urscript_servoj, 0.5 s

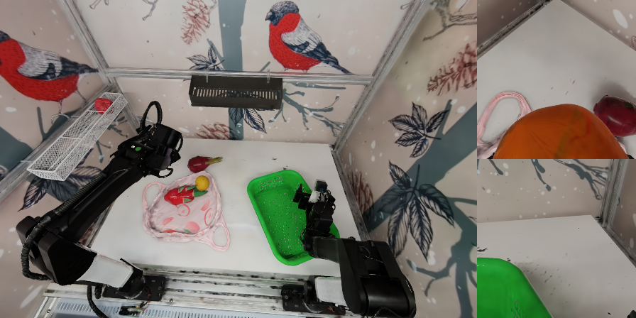R joints 0 82 12 61 11 0, 359 -339 140, 96 -20 -17, -20 -98 3, 90. L joints -22 88 87 -56 -37 -51, 382 260 275, 62 41 -67, 62 -78 9, 73. Camera -55 -59 814, 64 4 -77, 6 -100 0
servoj([-0.0002, 1.4241, 0.2137, 1.0594, 0.1891, 0.0025]) # right
rq_move(0) # right
servoj([-0.3856, 1.5297, 1.5224, -0.9816, -0.6505, -0.8923]) # left
rq_move(50) # left

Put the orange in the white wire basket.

servoj([-0.1370, 1.4768, 1.7410, -0.7352, -0.8034, -0.3756]) # left
rq_move(165) # left
